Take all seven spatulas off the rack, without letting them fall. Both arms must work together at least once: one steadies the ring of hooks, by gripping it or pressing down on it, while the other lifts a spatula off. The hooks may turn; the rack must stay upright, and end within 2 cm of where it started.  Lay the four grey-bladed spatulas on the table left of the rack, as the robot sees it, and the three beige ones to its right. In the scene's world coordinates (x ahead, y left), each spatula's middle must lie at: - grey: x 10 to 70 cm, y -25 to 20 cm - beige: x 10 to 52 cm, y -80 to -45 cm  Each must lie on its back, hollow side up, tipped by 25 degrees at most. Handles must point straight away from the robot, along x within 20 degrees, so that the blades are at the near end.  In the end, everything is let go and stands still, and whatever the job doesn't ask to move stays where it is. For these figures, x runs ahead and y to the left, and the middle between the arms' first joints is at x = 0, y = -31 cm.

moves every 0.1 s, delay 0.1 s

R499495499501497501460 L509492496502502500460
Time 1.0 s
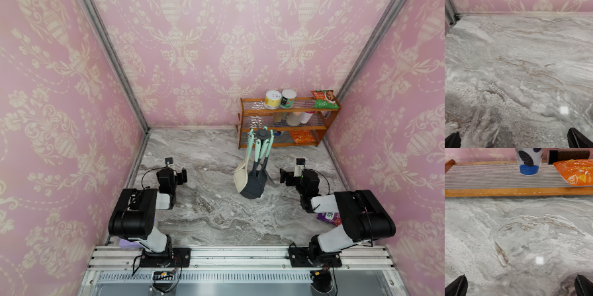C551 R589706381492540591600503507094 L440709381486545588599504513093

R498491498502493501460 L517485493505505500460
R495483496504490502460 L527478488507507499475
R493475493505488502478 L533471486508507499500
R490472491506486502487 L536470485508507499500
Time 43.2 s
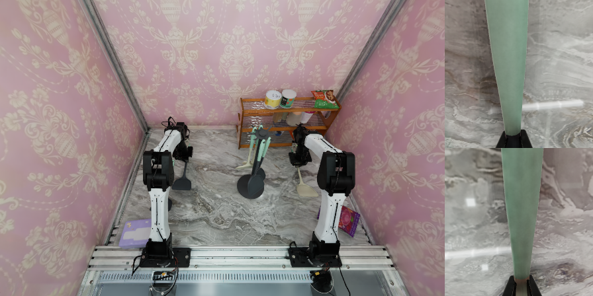C551 R605718391517599503599483500011 L452719400505600505600495500011

R502513486492500502490 L501509478488499501491
R502512487492500502490 L502509479489500501491
R500509489494500502490 L502507482491500501491
R499505493496500502490 L502503487494500501491
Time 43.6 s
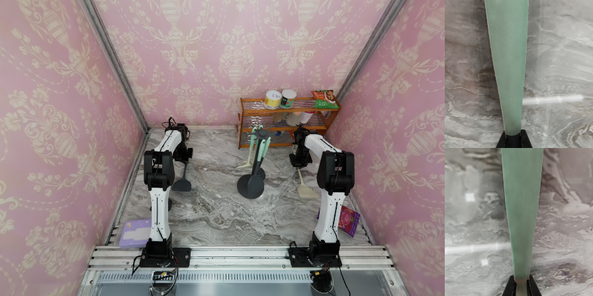C551 R606720389516599498599484500011 L452721397504600499600496501011

R498501497 L501501492497500500491
R499500498 L500501495
L499501498
L499501498
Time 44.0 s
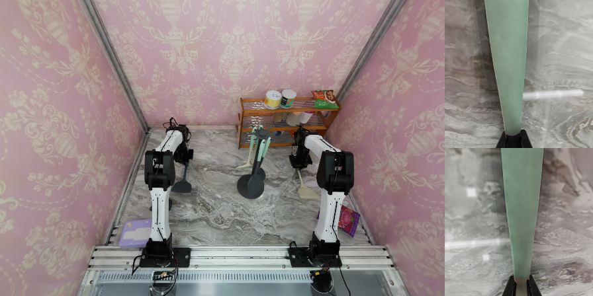C551 R606721388515599495599485501011 L453721395503600495600497501011

L499501498
hold
hold
L500498502
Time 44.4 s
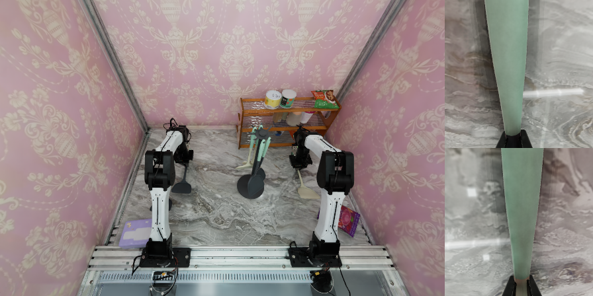C551 R606721388515599495599486501011 L453722394503600494600497501011

L500498501
L500498501
L500498502
L500498502
L500498501
L500498501
L500498501
R500494501501500499524 L500493501501500500523
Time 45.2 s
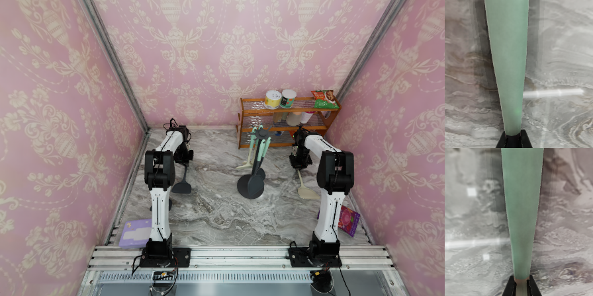C551 R606721388515599495599486501011 L453722394503600494600497501011

R500489501501500499524 L500488501500500500523
R500476501501500500519 L500475501500500500517
R500464502 L500462502
R500449503505500501500 L502458502505501500500
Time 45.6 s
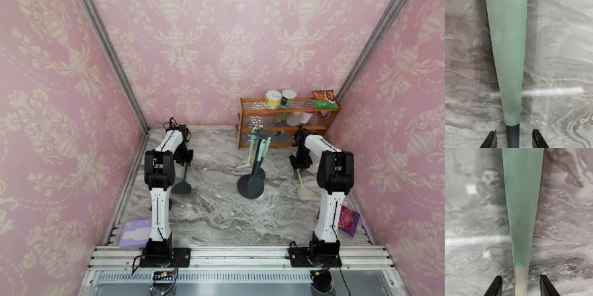C551 R606720387514599493599486501034 L453719395503600494600497501032

R499441501507500503500 L503461498508501500500
R499442495508499505500 L510460490512501500500
R499447494509499507500 L518455490518502499500
R498465495506499506500 L526454493522502499500
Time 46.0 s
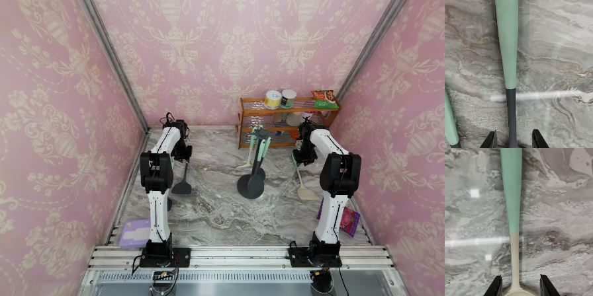C551 R607706387512599498599488500034 L453708392503600500600497500032

R497479498504499504500 L531456498524502498500
R496490501502498502500 L528463501523501498500
R496492503503498502500 L528468500522500497500
R496492504503499501500 L528470499522499497500
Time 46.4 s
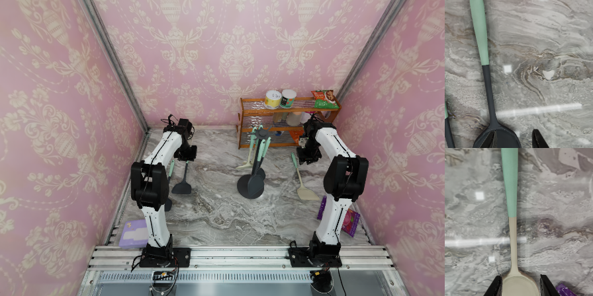C551 R607701385509600500600491500034 L463695386505598519600496495032

R496492504503499501500 L529468499522499497500
R497492504503499501500 L531466499523499497500
R498492504503499500500 L531465498523499496500
R499493504 L531467496522499496500
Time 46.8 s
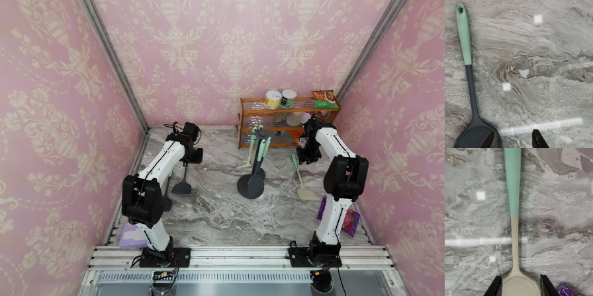C551 R606701385508600500600492500034 L472688380508593535600495492032

R500494503 L532466496522499496500
R500497502 L532466496523498495500
L532466495523498495500
L531466493523497495500
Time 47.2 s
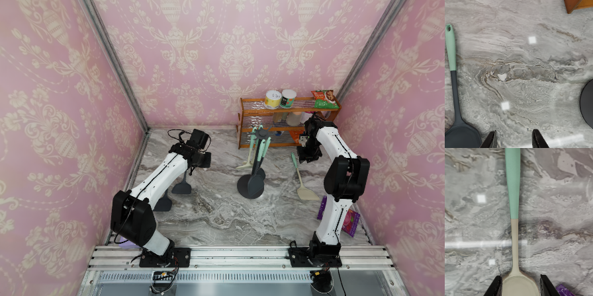C551 R607699386508600503600492500034 L483680374512585551599494487032

L531464493523497495500
L531464493523497494500
L520471500518496495500
L520471499518496495500
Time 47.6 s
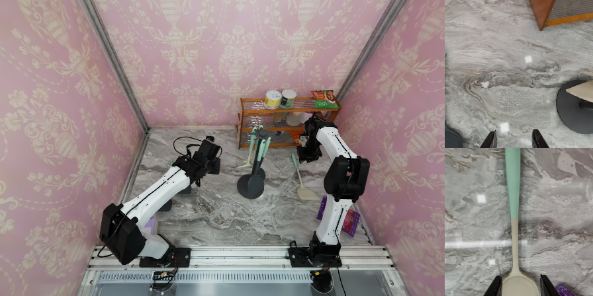C551 R607699386508600503600492500034 L493673367516575564598494483032

L523470496519496495500
L529467489521497495500
L522470494517497494500
L519468496518495493500
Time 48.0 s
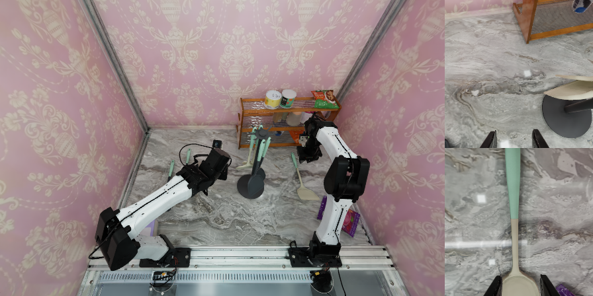C551 R607699386508600503600492500034 L501668361518565573598496480032

L520467494518495493500
L527466486520496494500
L521470491516497494500
L518469492517495493500
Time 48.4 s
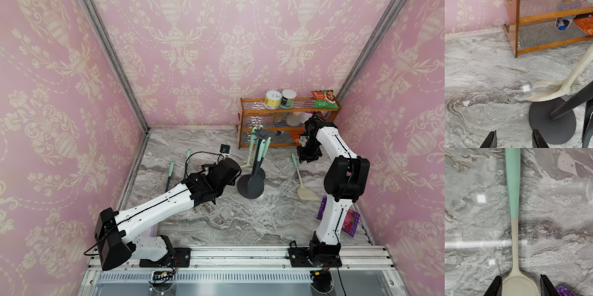C551 R607699386508600503600492500034 L509662356521554581597496477032

L518467491518494493500
L525463484519496493500
L520469489515496493500
L518469491515494494500
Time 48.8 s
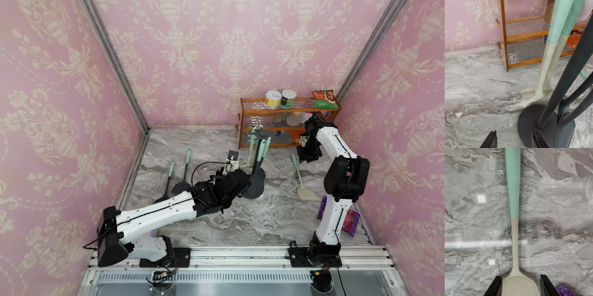C551 R607699386508600503600492500034 L516656349523542588597498475032

L521468489516494494500
L528465483518495494500
L523468488515496494500
L521463490515495493500
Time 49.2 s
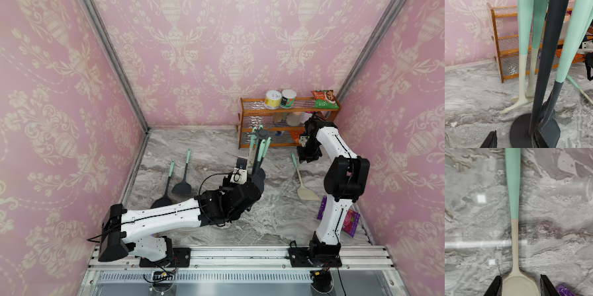C551 R607699386508600503600492500034 L523651343524530592597500475032

L521461488515494493500
L524460486515494494500
L523465485513495495500
L516469490512494495500
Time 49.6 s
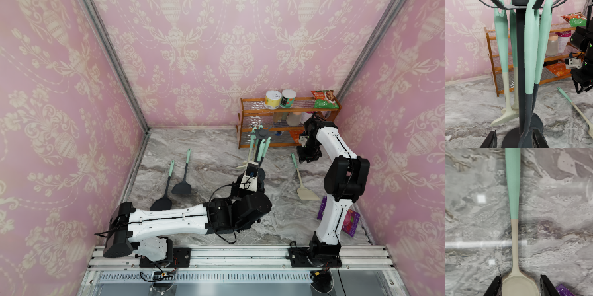C551 R607699386508600503600492500034 L530644338523518596597501476032

L512471493510494496500
L511473494509495496500
L511476495508495496500
L511479495506496496500
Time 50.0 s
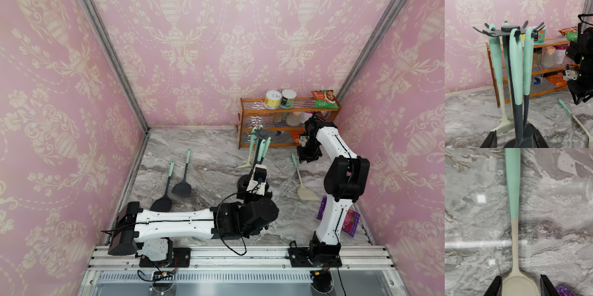C551 R607699386508600503600492500034 L533639335520509597598503479032

L510481496505496496500
L509483496504497496500
L508483498504497496500
L509483498505496497500
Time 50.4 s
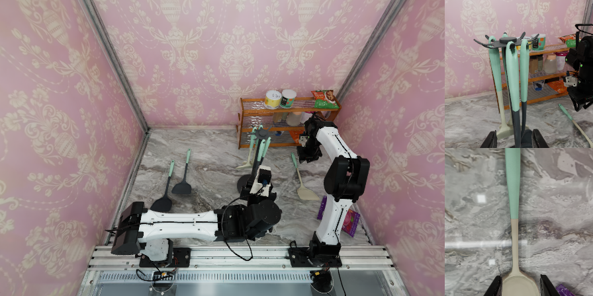C551 R607699386508600503600492500034 L535637334518505598598503482032

L509484499504496497500
L508486499503497497500
L506487499502498496500
L505489499502499496500
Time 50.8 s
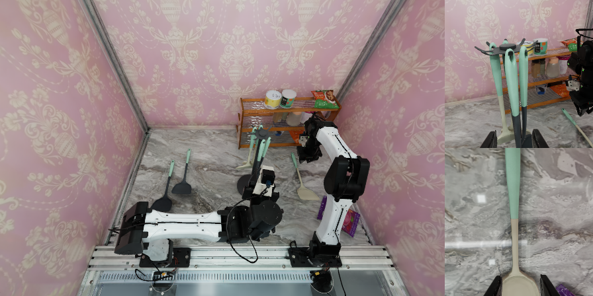C551 R607699386508600503600492500034 L536635334515502599599505485032

L506490499501499496500
L506492498501499497500
L506493498501500497500
L505495499
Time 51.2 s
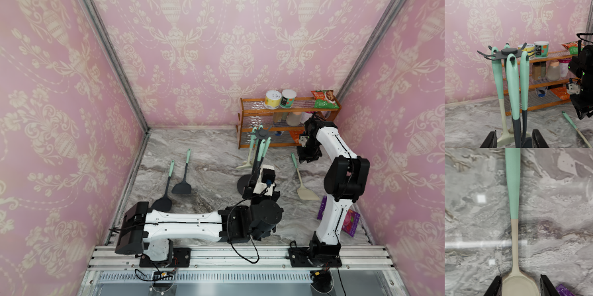C551 R606699386508600503600492500034 L536633334514501599599504486032

L503496500
L502497500
hold
hold
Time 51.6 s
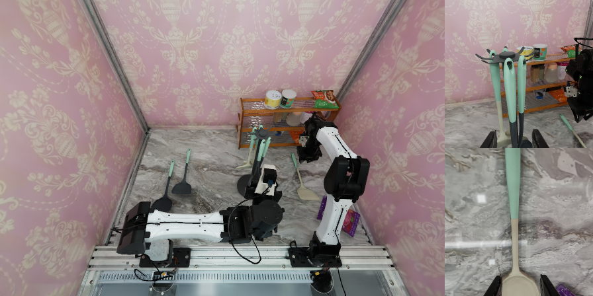C551 R606699386508600503600492500034 L537632334515500599599502485032

hold
hold
L502488512500497500492
L504476524500494500492
L504475532500492501500
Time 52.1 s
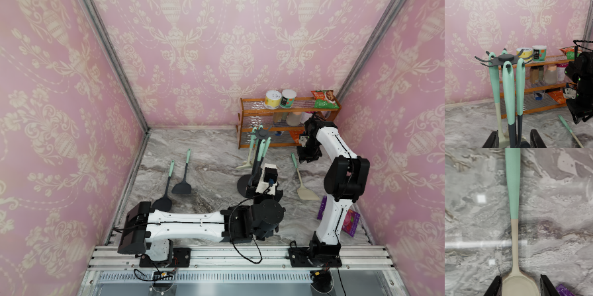C551 R606699386508600503600492500034 L538630334514500599599500486027

L500484535499492503500
L499497530499494506500
L501502524499495507500
L501503520499497505500
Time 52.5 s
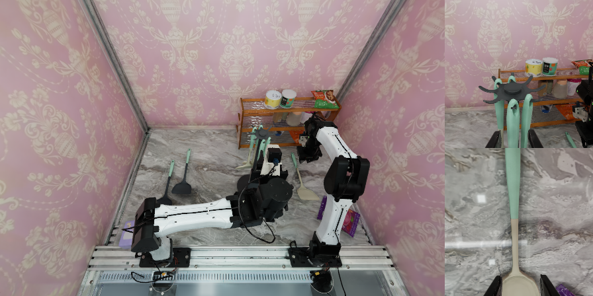C551 R606699386508600503600492500034 L538622344504499600600498496025

L501503517499498504500
L500503515499499504500
L500503514499500503500
L501504514499501503500
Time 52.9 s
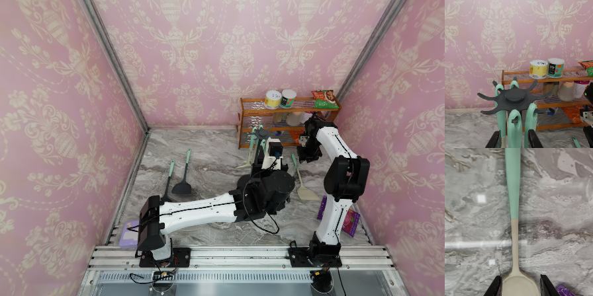C551 R606699386508600503600492500034 L538622348501499600600499499025

L502504514499501503500
L502504514499501503500
L502504511
L501505508
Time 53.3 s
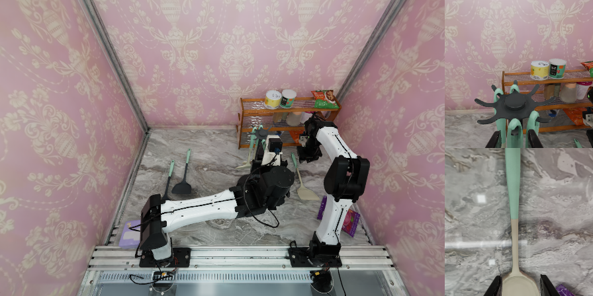C551 R607699386508600503600492500034 L539622351501500600600500499025

L501504506
L501504505
L500504505
L500504505
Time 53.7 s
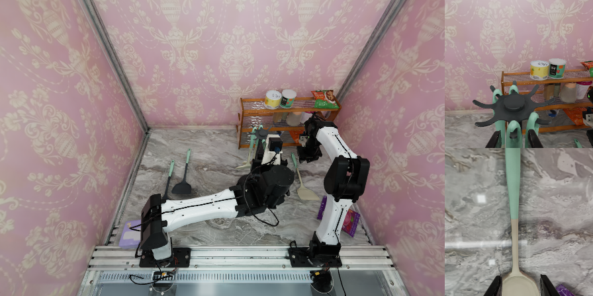C551 R607699386508600503600492500034 L539622352501500600600500499025

L500504504
L500503502
L501502501
hold
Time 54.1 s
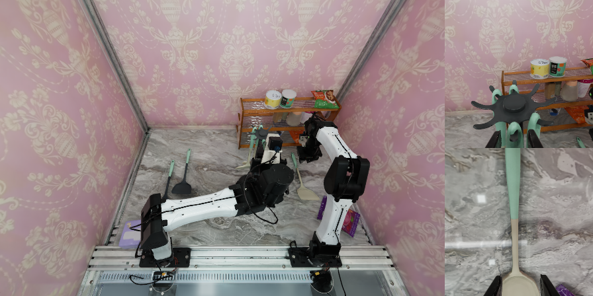C551 R607699386508600503600492500034 L539622353502500600600502498025

hold
hold
hold
hold
R500498499503498503516
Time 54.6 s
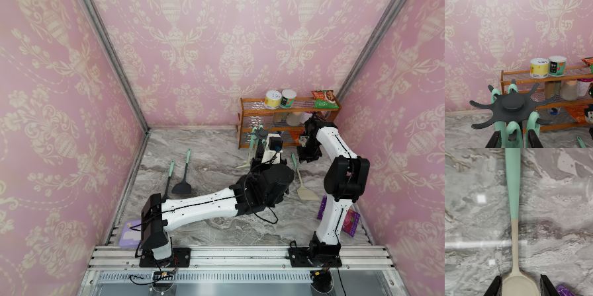C551 R607699386508600503600492500034 L539623353502501600600503498025

R499496499506496505516
R496490498511492508508 L499502505
R494478501518489510500 L499504511
R492468502523488512500 L498504510500504499500
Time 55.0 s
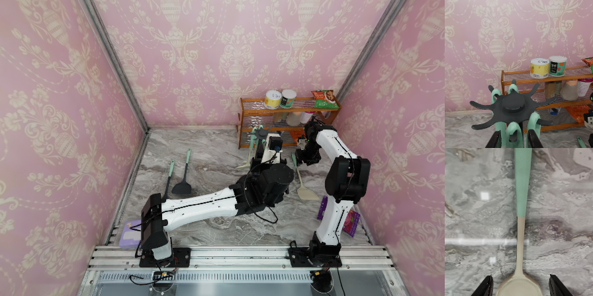C551 R605702383503600503600497504049 L539623354501501600600503498025

R489465504525487513500 L498504506500509499500
R484466503525486513500 L497503501500518499500
R481467502525485514500 L492496498500523498500
R479466500525485514500 L488486497501527495500
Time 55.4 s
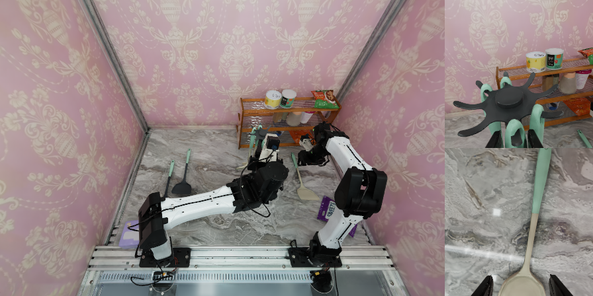C551 R602695380490597521599507515049 L539628357510503599599507489025

R478464499526486514500 L489481497502528494500
R476462497527486514500 L492484497502529494500
R474461496527486514500 L496488497502530495500
R473459495527486515500 L499491496502532497500
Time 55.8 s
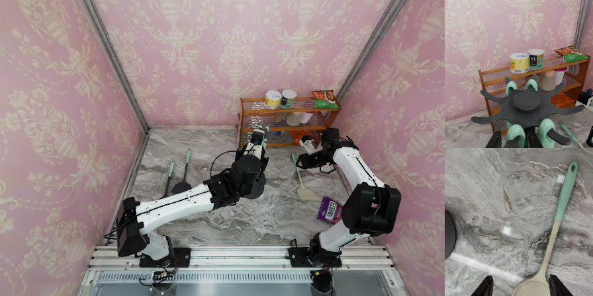C551 R596688376474589537595516528049 L533626359534504594594503466025

R473458495527486515500 L500491494502533497500
R473458493527486515500 L501491493502534497500
R472458491527485514500 L502491491502534498500
R471457490527485514500 L503491489503534498500
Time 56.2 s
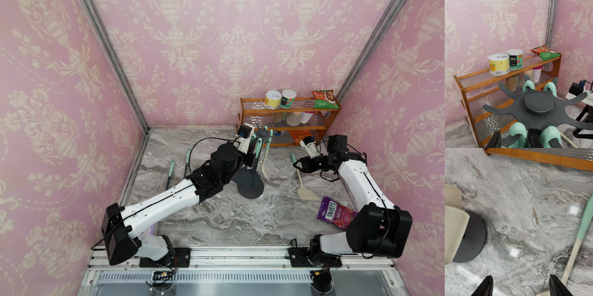C551 R589680371457575550588522542049 L531626363557505582582500443025

R471456489527485514500 L503491488503534498500
R472455488527485514500 L503492487503535498500
R473455487526485514500 L503492487503535498500
R474454486526484513500 L505491487504535498500
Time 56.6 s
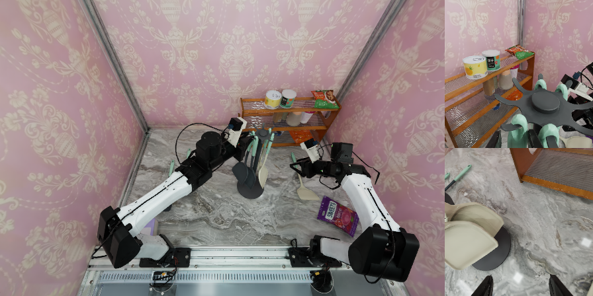C551 R581672366442558557579523557049 L529626366577506563563497423025

R474455485526484513500 L508491489504535498500
R475456485526483513500 L509488488505533497500
R476457484526483513500 L507485487506530496500
R478457486525482513500 L505483485507525496500
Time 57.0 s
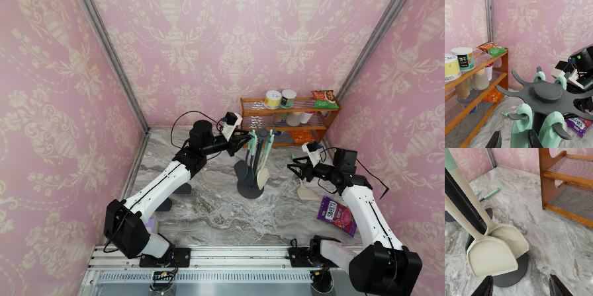C551 R574664361428538558567519571049 L529629368592507539539493408025

R479458486524482512500 L504482486507521496500
R482461488523482511500 L497481486507514496500
R484465489522482509500 L490481487507509497500
R489471491518486506500 L486482488506505497500
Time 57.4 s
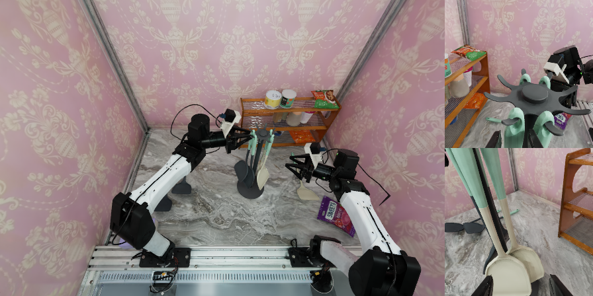C551 R569656358417519552554512583049 L529627367597505523523493403025

R492476493514490504500 L486482488506504497500
R495483496510493503500 L487481486506503497500
R497488497507495502500 L487481485506503498500
R497491498506495502500 L488483485506502498500
